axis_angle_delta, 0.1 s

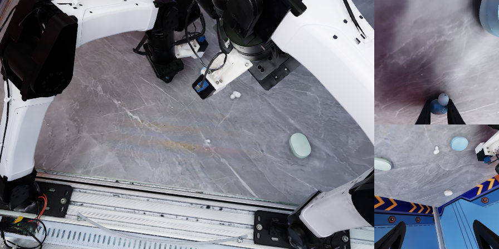R 256 -149 267, 48 -21 -85, 67 71 20, 88. L 351 42 15, 1 -1 -100, -83 -56 0, 19. Camera -99 -70 701, 42 5 -91, 13 -99 0

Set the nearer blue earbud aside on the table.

right position: 0.0 0.0 0.0; gripper: 8.8
left position: 0.1 0.0 0.8; rotation: 0.06 -1.00 0.05 0.4; gripper: 1.4
